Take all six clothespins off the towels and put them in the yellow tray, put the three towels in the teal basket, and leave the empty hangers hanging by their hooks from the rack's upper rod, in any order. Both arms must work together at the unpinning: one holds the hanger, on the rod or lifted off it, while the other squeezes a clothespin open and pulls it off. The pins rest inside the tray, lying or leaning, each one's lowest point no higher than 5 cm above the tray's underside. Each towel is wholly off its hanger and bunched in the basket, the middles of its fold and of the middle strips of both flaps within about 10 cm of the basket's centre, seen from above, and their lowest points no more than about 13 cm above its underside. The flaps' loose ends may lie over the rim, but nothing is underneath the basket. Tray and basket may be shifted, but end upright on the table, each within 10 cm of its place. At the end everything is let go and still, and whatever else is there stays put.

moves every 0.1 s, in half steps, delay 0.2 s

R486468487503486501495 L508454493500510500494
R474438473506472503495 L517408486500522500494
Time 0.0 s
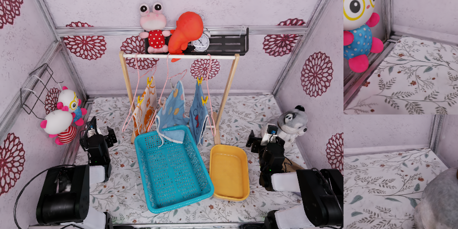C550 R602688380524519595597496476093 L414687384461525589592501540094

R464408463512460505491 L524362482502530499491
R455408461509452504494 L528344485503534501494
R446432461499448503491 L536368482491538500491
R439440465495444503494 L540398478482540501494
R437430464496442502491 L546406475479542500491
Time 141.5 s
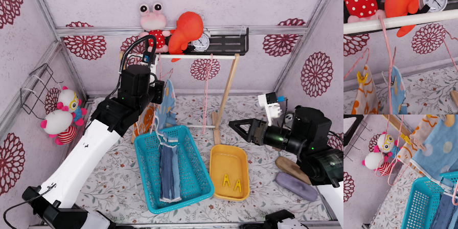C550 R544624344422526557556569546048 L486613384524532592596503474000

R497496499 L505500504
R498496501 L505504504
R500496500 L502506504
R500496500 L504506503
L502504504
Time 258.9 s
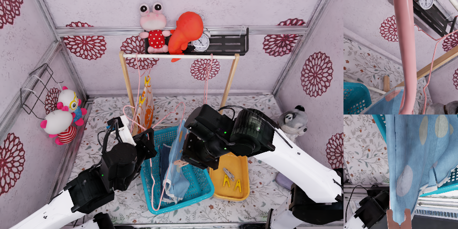C550 R508638320454587519585549479014 L484631345533521592574434489005

R494496517508506502490 L516468491505510477496
R493498516506504503490 L515470494505508479496
R494498510 L514476497505506484496
R496500505 L511486499501504490496
L506492499
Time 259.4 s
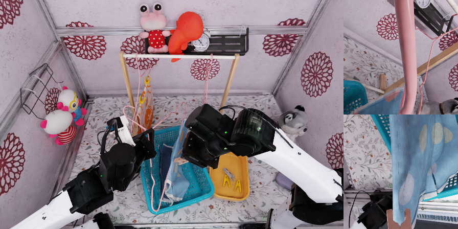C550 R508637322454586523584550478014 L484629344536519591571430487005

L503498501
hold
hold
hold
hold
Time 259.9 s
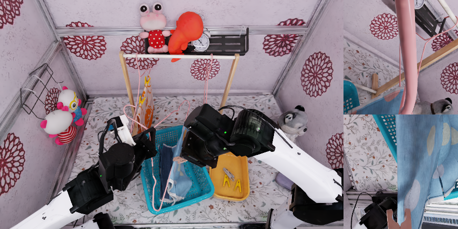C550 R507637322454585524583551478014 L485628344538517591567428485005

hold
hold
R529500495501500506490
R559500490503500514490
R581494485505500522490
R554478491506498524490
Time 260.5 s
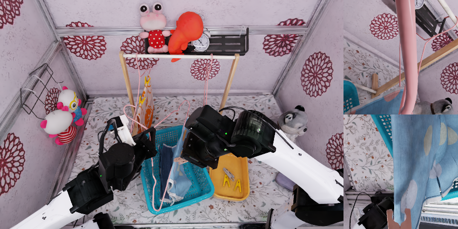C550 R510639322454586524583551477014 L485628344538517591567428485005

R541488507510502518490
R534512525507508508490
R550538536505514497490
R539522529504510500490
R541516528508510498490 L505492504502496508496
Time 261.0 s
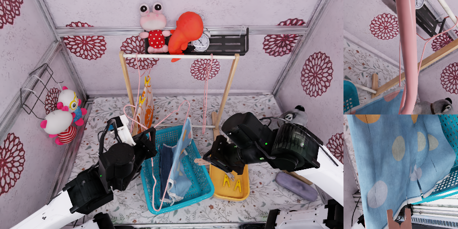C550 R525640321449581530577559474014 L485628344538517591567428485005

R546520534510512497490 L510484510502492515496
R559536541510518492490 L516480516501488522496
R546528534508514493490 L512492514500490521496
R541530532510508490490 L508500514499488523496
R539538538511506487490 L505502513498488526496
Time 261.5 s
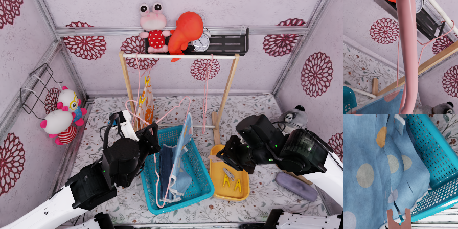C550 R537646327455581537574557465014 L488624345535517592571431486005

R549556544511506483490 L508486514501486527496
R537540534510504485490 L504490511501488522496
R531540535512500484490 L502496512500488525496
R529546536513496482490 L503498514499486528496
R538564540512496477490 L509494516499486530496
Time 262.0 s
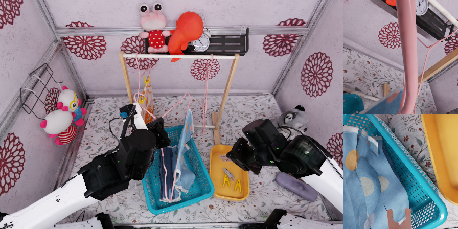C550 R547655332465583543576552462014 L491621348527521594579440491005

R530548534510496481490 L506500511497488524496
R526546534512492480490 L501502511498488526496
R523550538513490479490 L501498511499486528496
R530568538513490474490 L506492515499486530496
R522550531511492478490 L504498511498488526496
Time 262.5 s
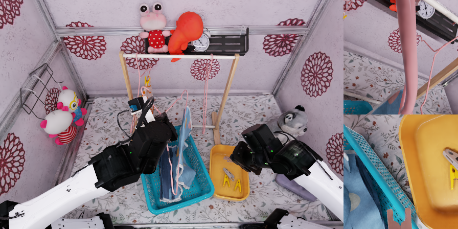C550 R554667336474585546582544464014 L494618351519524595586449496005

R521546534513490479490 L502502512499488528496
R521548539515490478490 L501502511499486530496
R531568540512490473490 L508496514500486532496
R523550533511490478490 L504500511498488529496
R519550535510490481490 L501502511497486531496
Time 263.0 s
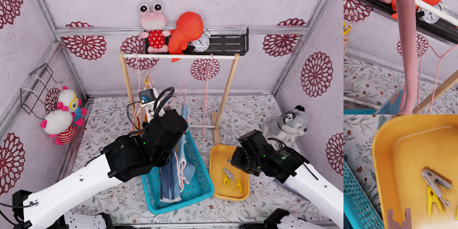C550 R560680340484586548589533469014 L498614354510525596591459501005

R516558537510490481490 L502498512499484535496
R517566532508492482490 L505496513499484535496
R513566527507494484490 L508498514499484539496
R506554527509494491490 L505500513497484540496
R502546524508496493490 L502498512498484538496
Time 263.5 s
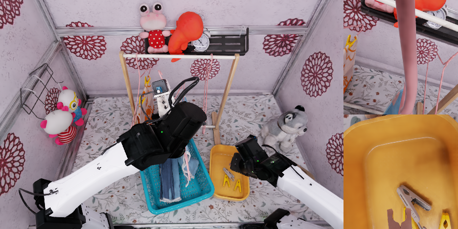C550 R565694343493587549594523473014 L501611358501526597595470507005

R501532522507498496490 L496506509498486533496
R499524519507498496490 L494508506497488531496
R498522517505498497490 L493508504497488531496
R501526513 L497504504498488529496
R500526509 L497510504498490529496
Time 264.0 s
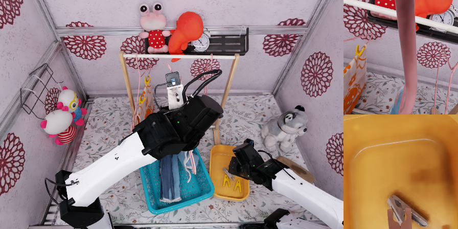C550 R565702345494586551595522476014 L504608361492526596598482513005

R500522509 L495512503497490527496
R500520509 L495512503497490524496
R500522509 L496508505499490523496
R501522506 L496510502499492523496
R501516506 L496512500498492522496
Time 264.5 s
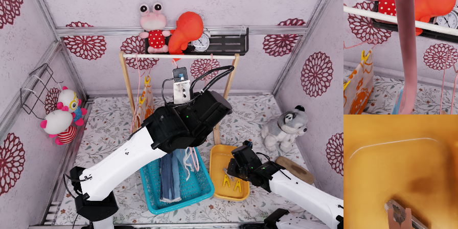C550 R565706346494585552595522476014 L505606362487525596598489516005

R501510506 L493514499499494519496
R501506506 L493514499498494517496
R503506505 L493516499498494517496
R504508503 L492514498499494514496
R504508503 L496512500500496512496
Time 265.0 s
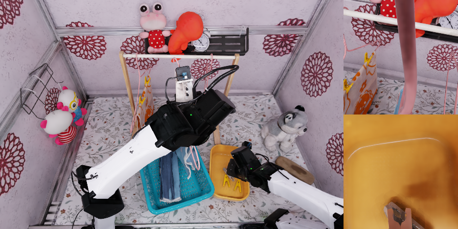C550 R565707346493585553595522476014 L505606362485525596598493518005

R504506503 L497508499499498507496
R503504501 L500508500
L500504500
L502504499
L503504501
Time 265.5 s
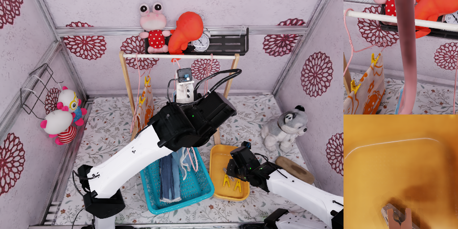C550 R565708346495585552595520477014 L504607362482524595598498519005

hold
hold
hold
hold
R500500500500500500528
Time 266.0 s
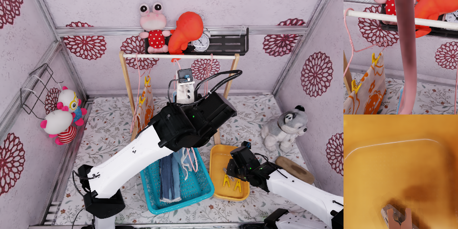C550 R565708346495585552595520477014 L505607362481524595598499520005

R500500500500500500528
R500500500500500500522
hold
hold
hold
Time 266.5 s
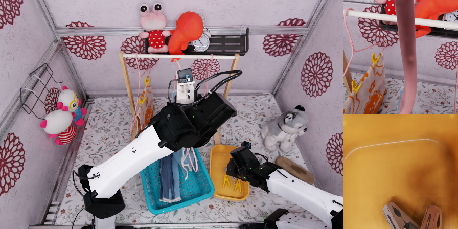C550 R565708346495585552595520477041 L505607362481524595598499520005

R498456492
R494412485
R487368477503500501500
R483348473505500502500
R479366450510496501500
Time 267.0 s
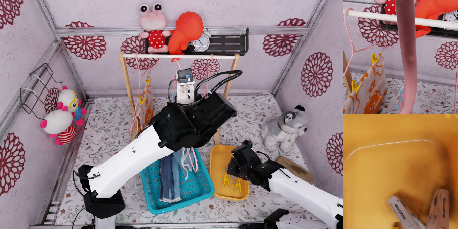C550 R565702346495585553595520477041 L505607362481524595598499520005

R479388434514494497500
R475410427524492498500
R473416435532494500500
R475428447540496503496
R476432456544498505500
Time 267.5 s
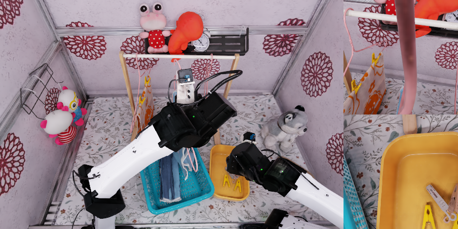C550 R556676338486576564596525491041 L505607362481524595598499520005

R475430463548498508500
R474432466550500509500
R475434468551500510500
R475434468551500510500
R475432471552500512495
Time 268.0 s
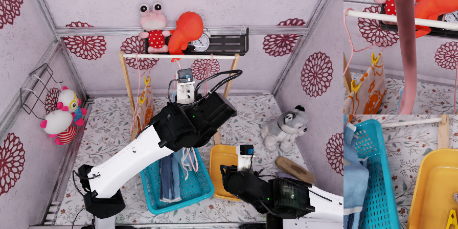C550 R546665328474556579595528511038 L505607362481524595598499520005

R470432471552498512495
R458436470552496512495
R450438468553494514500
R463450479541498512500
R454454482535498510500
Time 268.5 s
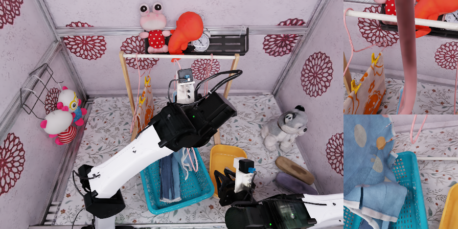C550 R537655320464529589592526528032 L505607362481524595598499520005

R440456483531496510500
R428460478530494509500
R445464480521494509500
R449460482516494512500
R456462486512496514500
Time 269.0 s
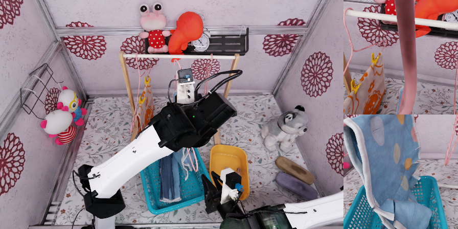C550 R525653317460509591591519538031 L505607362481524595598499519005

R456472486510494510500
R459478488509494509500
R469478490508494510500
R473478492505494509500
R475482491504494507500
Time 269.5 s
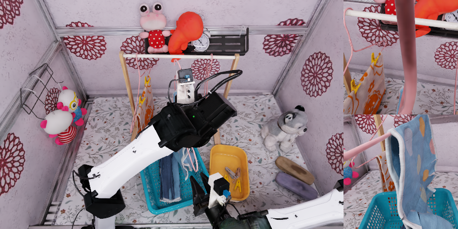C550 R517650315459500591590517540031 L505607362482524595598499519005

R476484490504492507500
R474486489503492505500
R474488489503492505500
R479488491503492505500
R484486493501492506500
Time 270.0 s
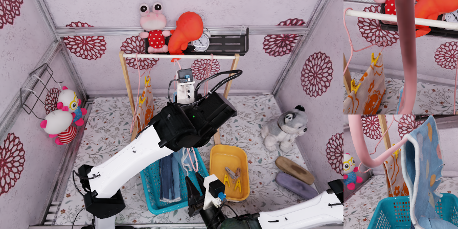C550 R513649314459497591589518541031 L505607362482524595598499519005

R489486492501492506500
R490488494500492504500
R490490494499492503500
R490492494501492502500
R490492494501494502500
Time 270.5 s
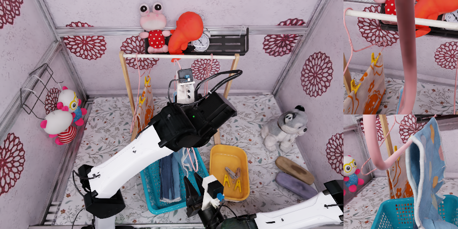C550 R512648314458496591589519542031 L505607362482524595598499519005

R493492495
R495494496
R496496497
R499496498
hold
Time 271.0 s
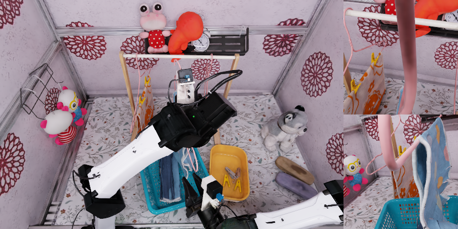C550 R511648314456495590588518544031 L505607362482524595598499519005

hold
hold
R514496525502498499500
R525494546504498498500
R526496543
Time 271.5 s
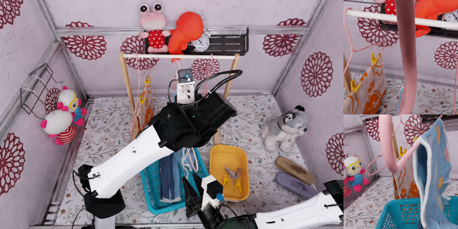C550 R511647314456495590588519544031 L505607362482524595598499519005

R523502542506494494506
R510512535508490489506
R508514539508490486500
R506512527508492489500
R497510520506490490500
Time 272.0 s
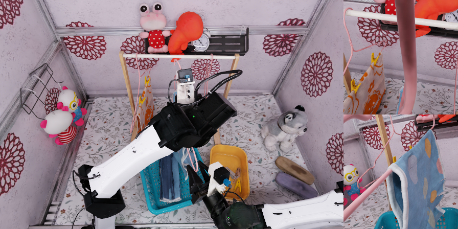C550 R516644323456492589587520545036 L505607362482524595598499519005

R494512515506490490500
R496510518505494493500
R497510515505494493500
R499510514505494493500
R500508516503494494500
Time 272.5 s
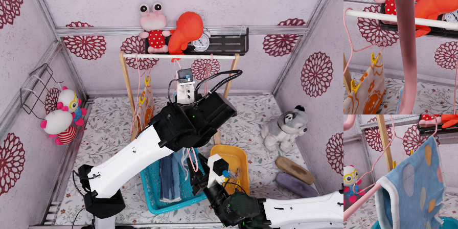C550 R515643328453490588586516548036 L505607362482524595598499519005

R500508516504494495500
R501508511503496496500
R500510504
R502510499
R503510501
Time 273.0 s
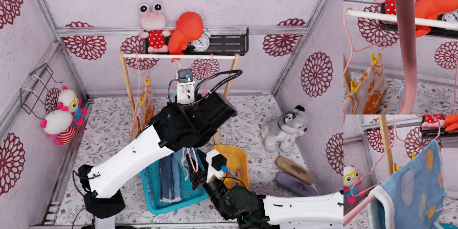C550 R515642331451489586585514550036 L505607362482524595598499519005

R505510502
R505512502
R505510502
R505506502
hold
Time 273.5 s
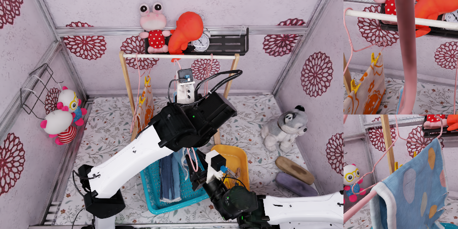C550 R514644331450489586585513551036 L505607362482524595598499519005

hold
hold
hold
hold
R498502508
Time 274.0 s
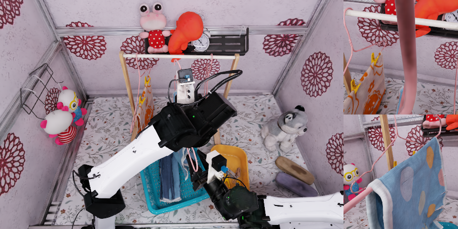C550 R515644331450489586585513551036 L505607362482524595598499519005

R498502517
R495506521
R492512518
R489520513
R489528509
R488530507
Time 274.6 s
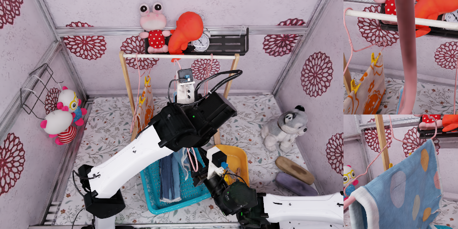C550 R516644334451489587586512550036 L505607362482524595598499519005

R488528507
R488524507
R490520508
R492516507
R492516507
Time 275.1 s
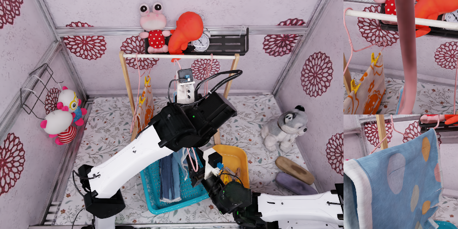C550 R514649336450490586586511551036 L505607362482524595598499519005

R491516505
R491518505
R493514504
R495510503
R494506501
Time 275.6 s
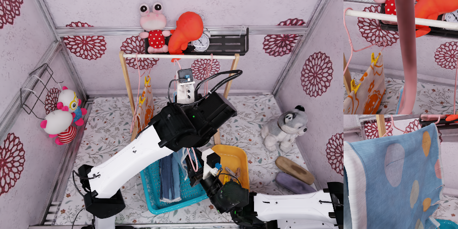C550 R514652337450489586585511551036 L505607362482524595598499519005

R496506500
R496508500
R496506500
R497504499
hold
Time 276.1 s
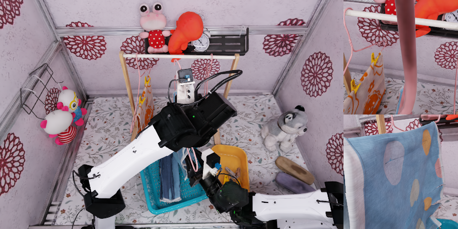C550 R513652337450489586585512551036 L505607362482524595598499519005

hold
hold
R504500500
R510500501
R515500503
R520498503
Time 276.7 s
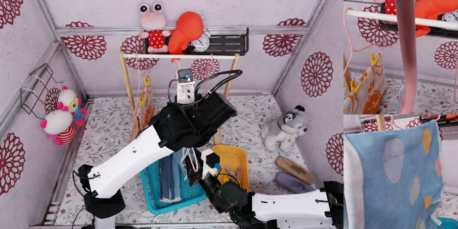C550 R513653337450490586585513551036 L505607362482524595598499519005

R517494502
R510494501
R505498502
R504502503
R505500502
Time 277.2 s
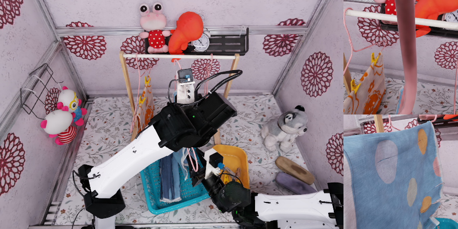C550 R515653338450489586585514551036 L505607362482524595598499519005

R505500502
hold
hold
hold
hold
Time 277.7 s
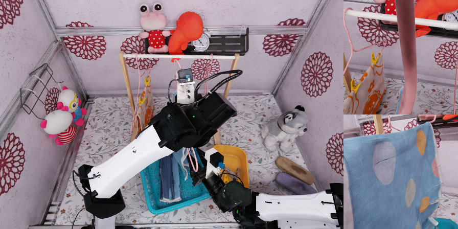C550 R516652338450489586585513551036 L505607362482524595598499519005

hold
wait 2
R502494483504500503500
R503490469505500504500
R504480461506500506500
R504466457508502510500
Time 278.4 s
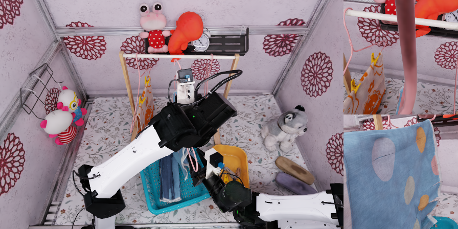C550 R516653337450490586585512551036 L505607362482524595598499519005

R503454473508504510500
R499448487507506508500
R495442496507506508500
R489432497507504508500
R491450496505504504500
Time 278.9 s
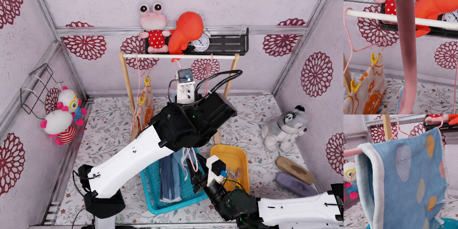C550 R515649331448486585584513553036 L505607362482524595598499519005

R494470494
R497484495
R495488496
R495486496
R495486496
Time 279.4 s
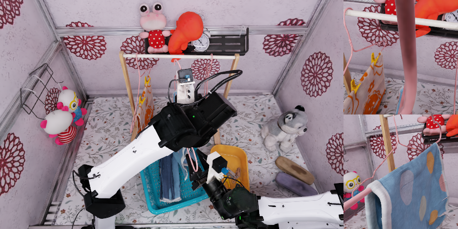C550 R515644332450483585584514552036 L505607362482524595598499519005

R497488495
R499494498
hold
hold
hold
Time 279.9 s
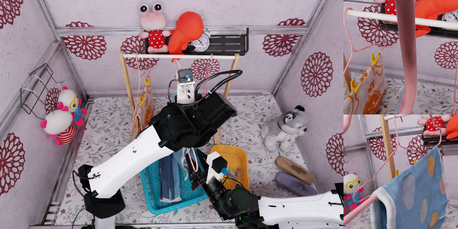C550 R514642331451483585585514551036 L505607362482524595598499519005

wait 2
R497500504
R495498507
R492498511
R491500512
R490508515
R491514516
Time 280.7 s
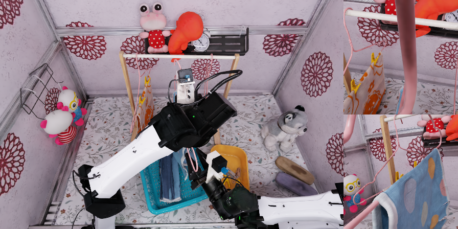C550 R514641331451482586585514551036 L505607362482524595598499519005

R493518516
R493520513
R495520512500496504500
R497524511498496505500
R498528513498496505500
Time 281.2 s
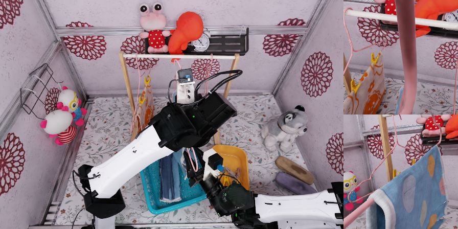C550 R513643334452483586586512550036 L505607362482524595598499519005

R500532512498496505500
R500530512500496504500
R501530511500496504500
R502522508500496504500
R502522508498496505500
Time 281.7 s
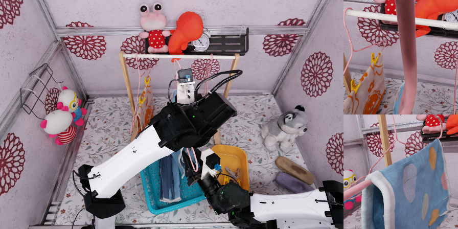C550 R512647336451483586585512551036 L505607362482524595598499519005

R500522509498496505500
R500524509
R501522506
R504516503
R505512502
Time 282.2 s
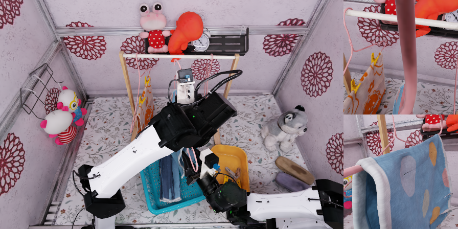C550 R511649337451483586585512551036 L505607362482524595598499519005

R506512503
R505514504
R504510503
R500506500
hold
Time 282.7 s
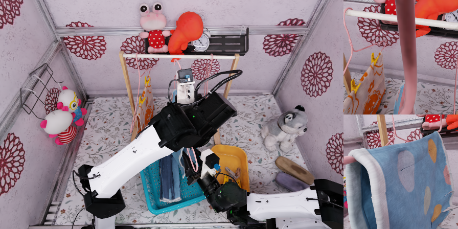C550 R512651338451483585585513551036 L505607362482524595598499519005

hold
hold
hold
hold
R506508503
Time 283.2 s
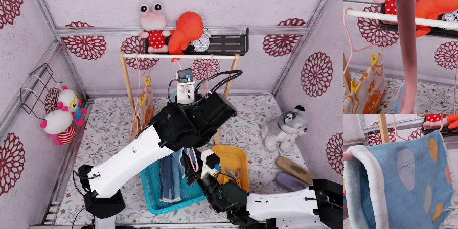C550 R512651338450483585584515552036 L505607362482524595598499519005

R510516506
R509522509
R503522510
R497520511
R496518509
R495510512498510508495
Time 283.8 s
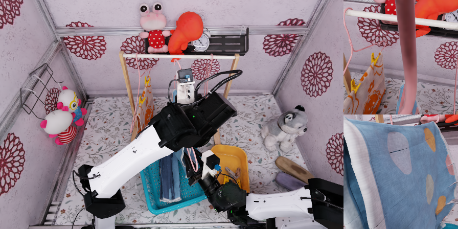C550 R513655339450484585585513552036 L505607362482524595598499519005

R495502512493520513495
R495490512487530518488
R494474510487538526491
R497474504488534523495
R499486503487534518492
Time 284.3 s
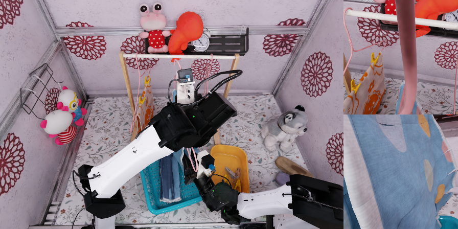C550 R511659342458486589588517544026 L505607362482524595598499519005

R504490503487536518492
R498490501488536516500
R499492498491526512484
R505494497495516507484
R502494495497506504491
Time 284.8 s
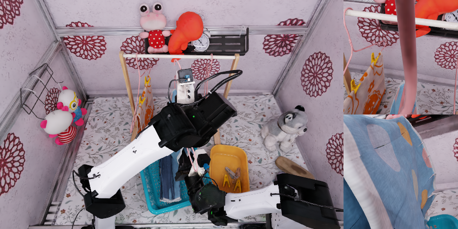C550 R510657343478488597592530525013 L505607362481524595598499520005

R497496495498502501494
R497496495498502501494
R497496495498502501494
R495496496
R495496496
